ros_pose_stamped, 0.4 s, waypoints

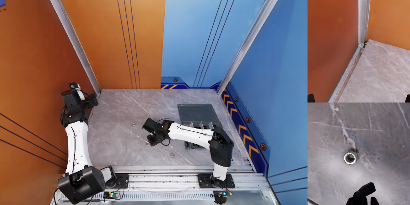R 213 59 97, 19 23 -95, 50 -86 -11, 21. L 359 455 338, 84 34 -43, 38 -93 -1, 95. Camera -123 56 875, 65 0 -76, 0 -100 0
right_pose: {position: {x: 0.2127, y: 0.0593, z: 0.0971}, orientation: {x: -0.956, y: -0.252, z: -0.122, w: 0.090}}
right_gripper: {position: 0.0208}
left_pose: {position: {x: 0.3585, y: 0.4554, z: 0.3381}, orientation: {x: -0.829, y: -0.161, z: -0.525, w: 0.105}}
left_gripper: {position: 0.0952}

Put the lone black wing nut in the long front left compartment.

right_pose: {position: {x: 0.2206, y: -0.1044, z: 0.1159}, orientation: {x: -0.987, y: -0.138, z: -0.064, w: 0.061}}
right_gripper: {position: 0.0000}
left_pose: {position: {x: 0.3584, y: 0.4555, z: 0.3384}, orientation: {x: -0.830, y: -0.161, z: -0.524, w: 0.105}}
